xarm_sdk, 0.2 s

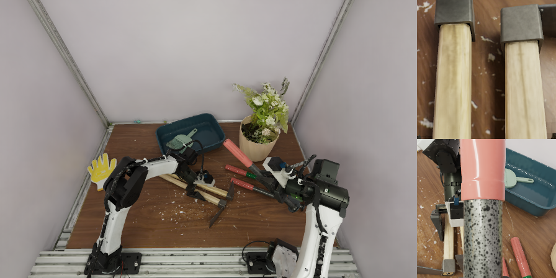R 201 -236 305, 58 71 -40, 80 -58 13, 22. L 285 -52 21, -31 -68 -66, -91 42 0, 83. Camera -127 -70 883, 65 1 -76, 0 -100 -1
right.set_servo_cartesian([201.2, -236.1, 305.3, 161.6, -64.8, 70.8])
right.set_gripper_position(199)
left.set_servo_cartesian([285.2, -52.1, 20.9, -179.8, -48.6, -114.9])
left.set_gripper_position(762)

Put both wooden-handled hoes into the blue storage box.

right.set_servo_cartesian([201.2, -236.0, 305.5, 161.6, -64.8, 70.9])
right.set_gripper_position(0)
left.set_servo_cartesian([284.3, -50.3, 18.0, -180.1, -48.1, -114.5])
left.set_gripper_position(771)
